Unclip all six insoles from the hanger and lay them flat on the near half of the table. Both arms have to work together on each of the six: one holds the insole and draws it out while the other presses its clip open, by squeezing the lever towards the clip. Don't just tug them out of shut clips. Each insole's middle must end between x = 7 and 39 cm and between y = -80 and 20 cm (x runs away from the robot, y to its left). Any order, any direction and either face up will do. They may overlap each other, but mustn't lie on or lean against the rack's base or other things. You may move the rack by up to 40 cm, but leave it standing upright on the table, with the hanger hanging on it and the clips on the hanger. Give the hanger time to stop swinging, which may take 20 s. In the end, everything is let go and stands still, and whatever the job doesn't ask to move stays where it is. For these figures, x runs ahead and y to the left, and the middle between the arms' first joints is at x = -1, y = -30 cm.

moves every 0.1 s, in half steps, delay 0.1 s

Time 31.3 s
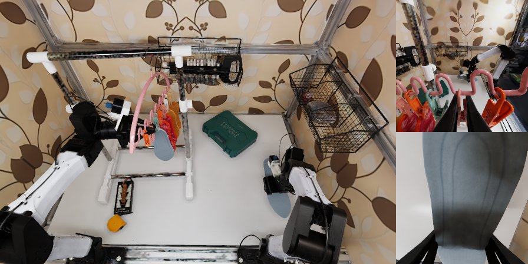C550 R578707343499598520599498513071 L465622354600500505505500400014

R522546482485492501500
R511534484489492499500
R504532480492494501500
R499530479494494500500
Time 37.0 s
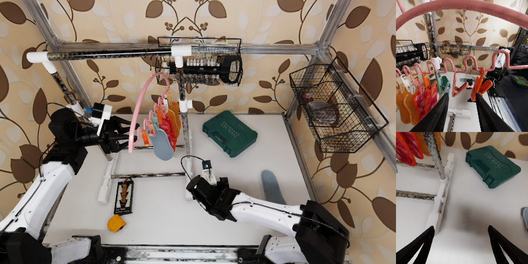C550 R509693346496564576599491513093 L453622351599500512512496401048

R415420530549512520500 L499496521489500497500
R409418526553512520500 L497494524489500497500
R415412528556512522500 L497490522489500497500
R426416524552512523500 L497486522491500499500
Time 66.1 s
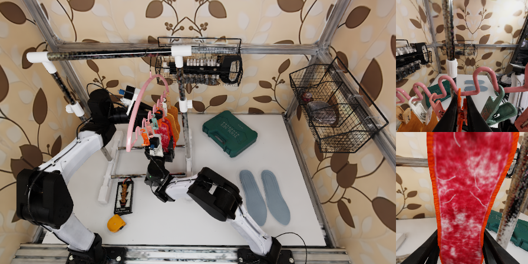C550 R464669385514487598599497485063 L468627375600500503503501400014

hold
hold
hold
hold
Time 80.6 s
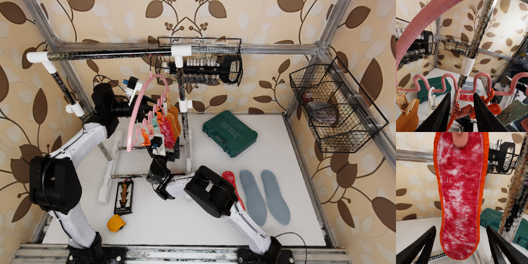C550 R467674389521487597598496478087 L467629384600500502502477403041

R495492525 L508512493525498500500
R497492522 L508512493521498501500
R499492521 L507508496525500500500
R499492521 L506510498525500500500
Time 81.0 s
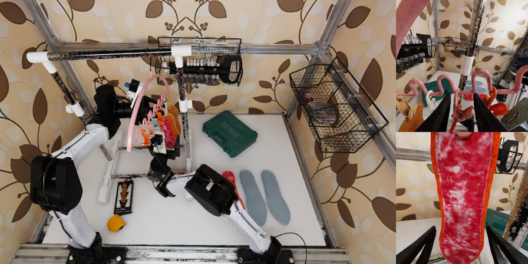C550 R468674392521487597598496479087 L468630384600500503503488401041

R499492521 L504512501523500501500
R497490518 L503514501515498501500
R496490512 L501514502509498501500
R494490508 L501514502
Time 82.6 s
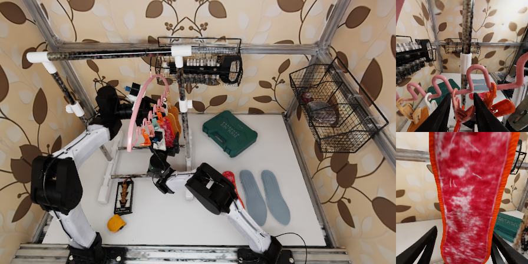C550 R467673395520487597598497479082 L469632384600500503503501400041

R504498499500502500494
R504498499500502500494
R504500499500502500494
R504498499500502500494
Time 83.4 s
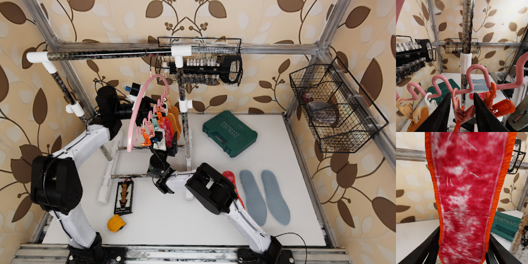C550 R467673395521487597598497478066 L469632384600500503503501400041

R500498500500500500494
R500498500500500500495
R500498500500500500507 L499500503500500500494
L500500506500500500494
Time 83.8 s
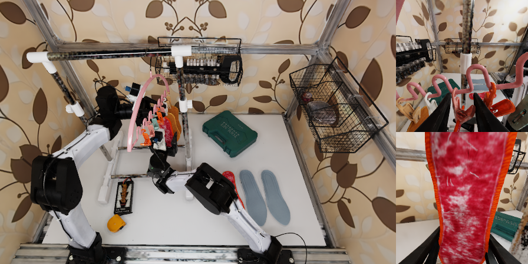C550 R467673395521487597598497478065 L469632384600500503503501400039

L499500509500500500488
L497500511500500500488
L497500511500500500488
L499500511500500500488
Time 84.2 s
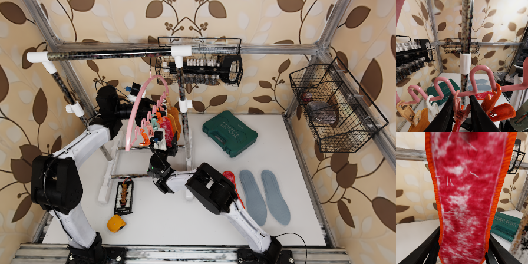C550 R468673395522487597597497478065 L469632384600500503503501400025

L499500509500498500488
L498500507500500500489
L498500507498500501490
L499500504498500501494
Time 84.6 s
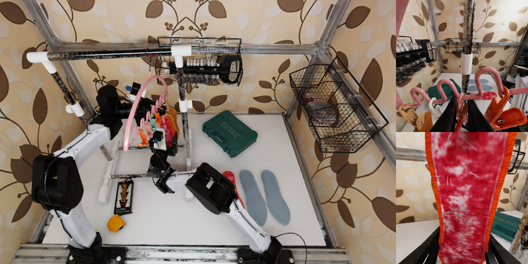C550 R468673395522487597597497478065 L469632385600500503503501400018

L500500500497500499494
L499502498497500499494
L499502498500500500504
hold
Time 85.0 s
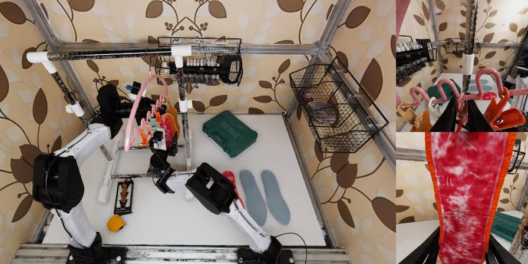C550 R468673395522487597597497478065 L470632386600500503503500400018

hold
R499512498 L499500498
R499526498
R501540496
R502552493
R503546463494490500500
R504532436487482500500
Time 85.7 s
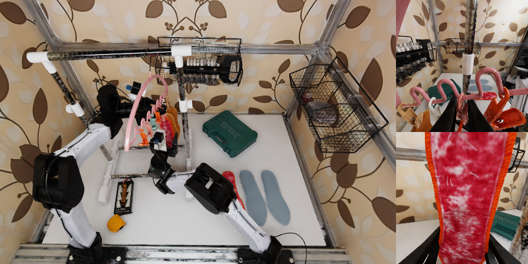C550 R468676395522487597597497478065 L470632386600500503503501400018

R499510439488484502500
R490460432491480511500
R491446429490478516500 L500500500
R502462415485474511500
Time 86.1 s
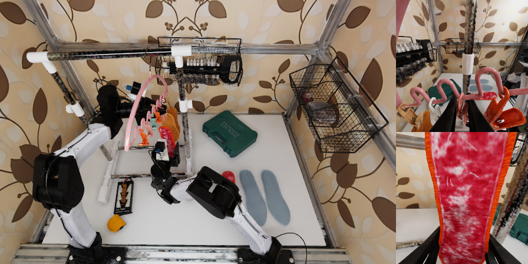C550 R469680385514495599599493486065 L470632386600500503503501400018

R496478438488480508500
R505492439483482506500 L501500502
R519502437478482503500 L501498504
R532504424473482501500 L501498504
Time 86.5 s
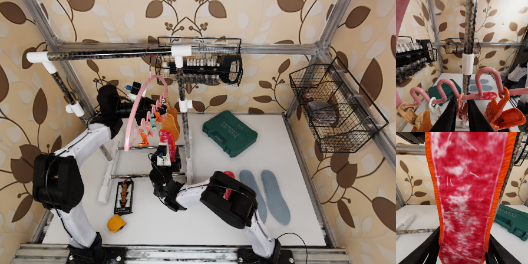C550 R470676374504502600600496497065 L470632386600500503503501400018

R546498428470486504500 L500498506
R557506437466490505500 L501498508
R569524446462494500500 L501498510
R577536452459496497500 L501498510
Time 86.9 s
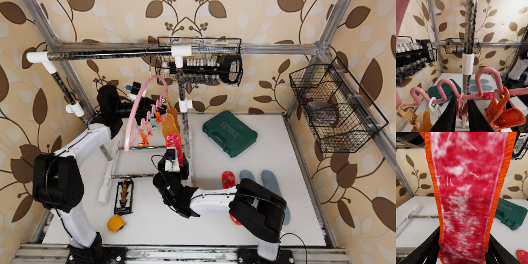C550 R477672364496515599600499504065 L470632386600500503503501400018

R582544454458498493500 L502498512
R586544455458498493500 L502498512
R591546455458500493500 L502498512
R594548454453500492500 L502498512
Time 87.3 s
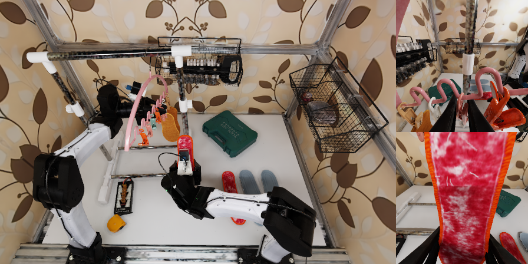C550 R488674357493533594600499507065 L470632386600500503503501400018

R579544459460500492500 L502498512
R575550459455498492500 L503498508
R574558457451498491500 L501498504
R570566458444496491500
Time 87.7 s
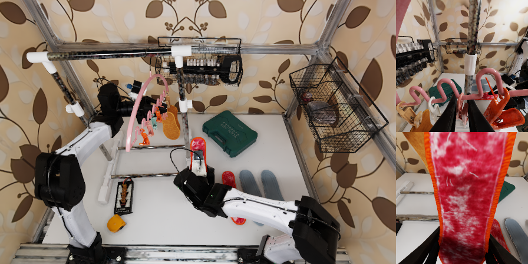C550 R500678352494551586600500507065 L470631387600500503503501400018

R563568456442496490500
R546572460442494490500
R530568465442492492500
R516562472444492495500
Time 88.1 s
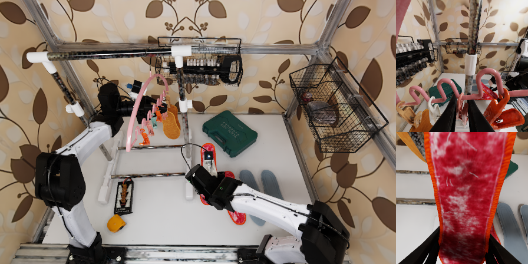C550 R510687347496572569600497508065 L470631387600500503503501400018

R507562477444490495500
R505564475443488493500
R505562475443488493500
R505560475444488495500
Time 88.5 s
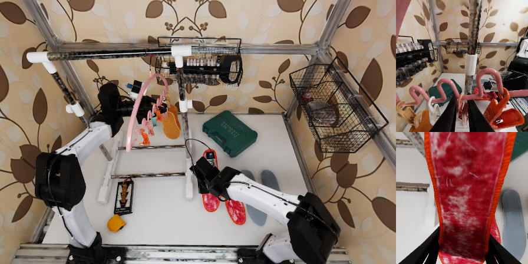C550 R512697345497588547599498510065 L470631387600500503503501400018

R505562475444486495500
R505568475454488496500
R501568477465488497500
R500562481476490497500
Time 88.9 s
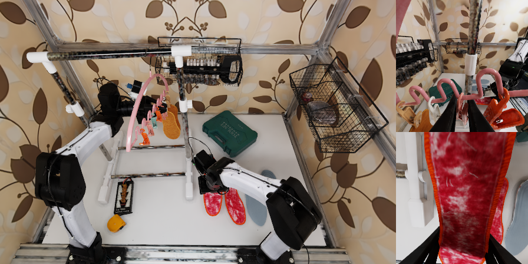C550 R513706344498597523599499513065 L470631387600500503503501400018

R501554485483492499500
R505544490487494498500
R505540490491496499500
R504536492495496497500
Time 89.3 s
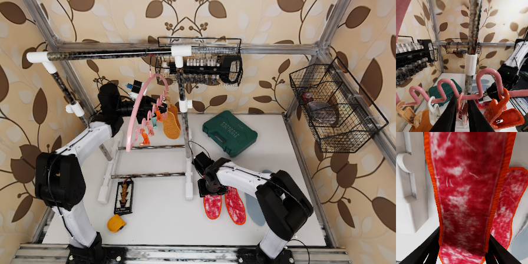C550 R513713342497599515599500516065 L470631387600500503503501400018

R506536492
R506534492495498497500
R506534492
R506534492
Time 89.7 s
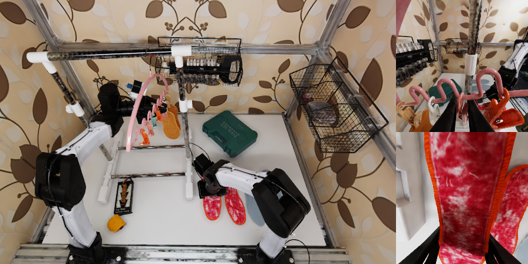C550 R512716342497599515599501516065 L470631387600500503503501400018

R508534491497498497500
R508528493496498495500
R508522493496498495500
R508516493496498495500
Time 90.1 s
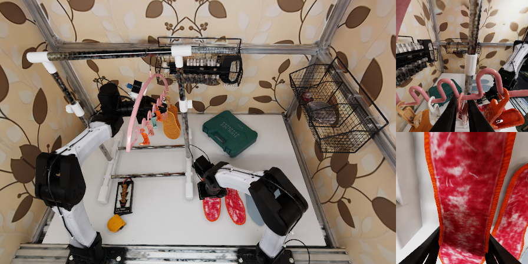C550 R512719342497599515599501516065 L470631387600500503503501400018

R508514493
R510514492496498495500
R510512492496498495500
R510512491
R508508493
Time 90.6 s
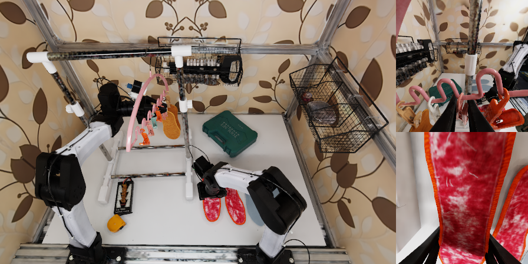C550 R512720342497599514599500517065 L470631387600500503503500400018

R507506496
R504502499
hold
hold
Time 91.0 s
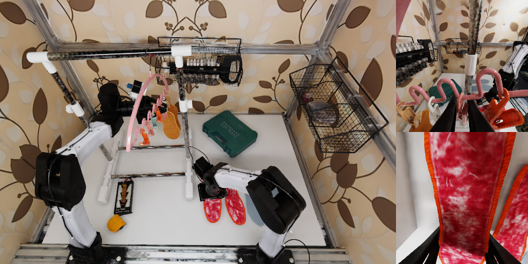C550 R513721341498599513598500517065 L470631387600500503503500400018

hold
R502494499500500500523 L500500487500500500532
R502488499500500500523 L501500477500500500532
R502468499498500501513 L499500477500500500518
R500450500 L498496480
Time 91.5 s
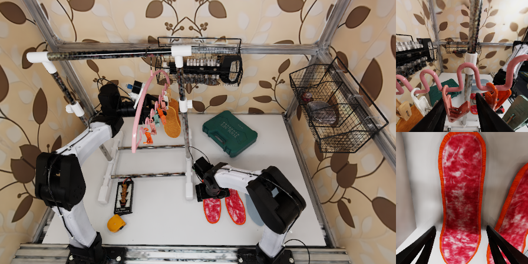C550 R513721341499599513598499518087 L470633387600501503503499400049

R494420508509502503500 L496482482
R486394515519502506500 L498478482506498498500
R486402515521502508500 L498478482506498498500
R482416516530504507500 L481478481508496497500
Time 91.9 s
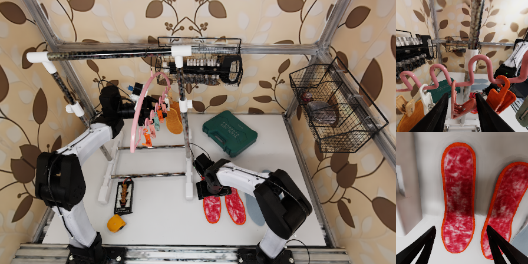C550 R514713342499599515598498517087 L470634387600501503503497400049

R480434517538506506500 L465476484508492499500
R478438522547508508500 L455480490508490499500
R480440528554510510500 L444488497506488500500
R478440535558512510500 L443498500504490499500
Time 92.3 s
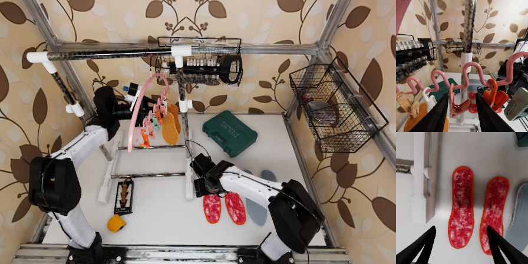C550 R512704343498595531598496517087 L466632384600500506506498400049

R475438540561512512500 L446502497502492499500
R472434543563514513500 L465498495504496501500
R470430544564514517500 L479492492
R463426548564514517500 L492490496500500500500
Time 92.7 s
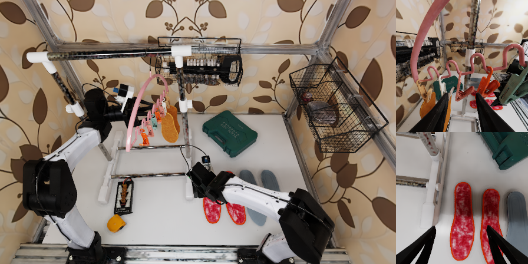C550 R510700345498584554599493515087 L459633385599500511511498401049

R457424550564516517500 L496494501493500498500
R446424554566516516500 L496496508489500497500
R442430553566518514500 L496496514485500499500
R434440555563520513500 L497498518485500499500
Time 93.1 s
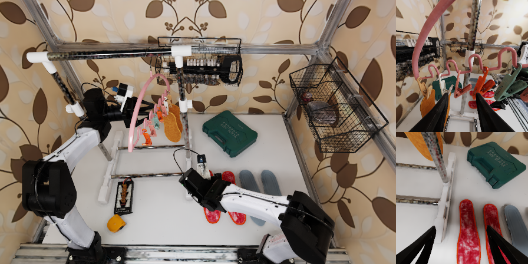C550 R503693351498566575599492510087 L459632385599500511511495401049

R430440557563522511500 L497502522482500497500
R421432560563522513500 L498510526480500498500
R409418562564520515500 L499516528479500499500
R426418550554516518500 L497510524485500499500
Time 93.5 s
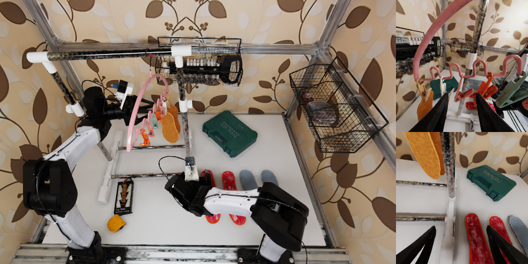C550 R494692357505546588599487501087 L459631386599500511511488401049

R428420545552516517500 L499508521485500499500
R426424545551518515500 L499508523483500499500
R430434538544516513500 L497510524485500499500
R428436536546516512500 L497512524483500499500
